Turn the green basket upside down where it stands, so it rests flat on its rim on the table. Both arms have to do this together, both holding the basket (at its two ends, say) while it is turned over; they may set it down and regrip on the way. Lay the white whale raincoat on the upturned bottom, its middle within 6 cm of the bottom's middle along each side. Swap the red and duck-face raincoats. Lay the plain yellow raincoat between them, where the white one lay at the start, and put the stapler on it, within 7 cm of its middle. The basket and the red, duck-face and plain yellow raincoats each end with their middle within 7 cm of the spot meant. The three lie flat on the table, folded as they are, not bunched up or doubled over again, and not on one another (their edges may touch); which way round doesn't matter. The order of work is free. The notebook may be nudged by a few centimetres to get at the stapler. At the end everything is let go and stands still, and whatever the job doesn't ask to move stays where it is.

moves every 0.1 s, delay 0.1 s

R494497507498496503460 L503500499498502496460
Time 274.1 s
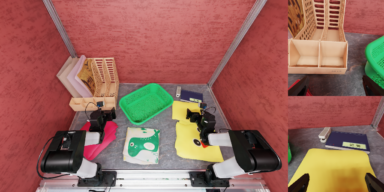C551 R593677367503532595600501496087 L439675367500531595600492503088

R488494513496493506460 L506500498496504491460
R473487530492485514476 L512499495491509480476
R462480542489478521500 L517493494489513471500
R451482549484473528500 L522489494486515463500
R445494547477469531500 L528490493483516458500
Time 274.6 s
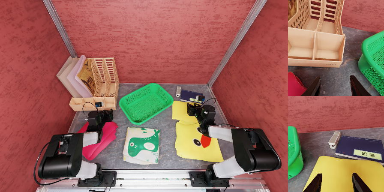C551 R587670378486534593599513510046 L441677365511539591597474499046

R440509542471468533500 L533495489478517455500
R439514538468467534500 L533496486476517454500
R440516535467468535500 L533495485475516453500
R441516534467469535500 L532496485473515453500
R443518530467471534500 L532498484472514454500
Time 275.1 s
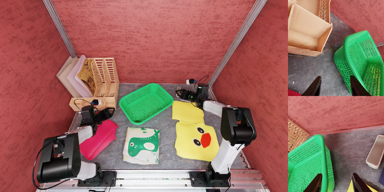C551 R565669405437542565574557535046 L450676363550545574566425500046

R443518527466472533500 L531495485472514455500
R447518519471477528500 L532495492478511463500
R447516511475481522500 L532495499483509470500
R452514501481487515500 L533496508490506480500
R457510500487491509500 L534495516497505488500
